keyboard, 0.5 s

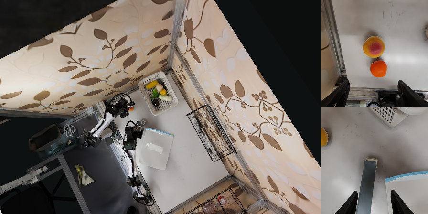R -174 1297 -47, 27 84 48, 93 -10 -35, 53. L -304 1263 112, 5 99 10, 47 6 -88, 78. Camera 1404, 0 99 11, 100 0 0

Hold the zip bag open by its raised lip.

R> d71 r5 s18 k12 q33 l13 x19 L> d127 r27 w80 i13 q25 l12 z6
